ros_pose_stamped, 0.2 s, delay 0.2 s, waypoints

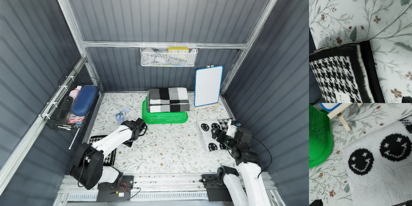R 234 -320 151, 80 5 -60, -22 -91 -36, 80. L 223 295 102, 26 56 -79, -23 -76 -61, 72. Camera -131 90 864, 65 -1 -76, -1 -100 1
right_pose: {position: {x: 0.2344, y: -0.3201, z: 0.1514}, orientation: {x: -0.875, y: 0.182, z: -0.432, w: 0.118}}
right_gripper: {position: 0.0801}
left_pose: {position: {x: 0.2232, y: 0.2952, z: 0.1017}, orientation: {x: -0.933, y: 0.152, z: -0.089, w: 0.315}}
left_gripper: {position: 0.0720}

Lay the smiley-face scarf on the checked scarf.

right_pose: {position: {x: 0.2209, y: -0.3345, z: 0.1421}, orientation: {x: -0.865, y: 0.287, z: -0.381, w: 0.156}}
right_gripper: {position: 0.0798}
left_pose: {position: {x: 0.1940, y: 0.3302, z: 0.0911}, orientation: {x: -0.930, y: 0.043, z: -0.027, w: 0.364}}
left_gripper: {position: 0.0715}
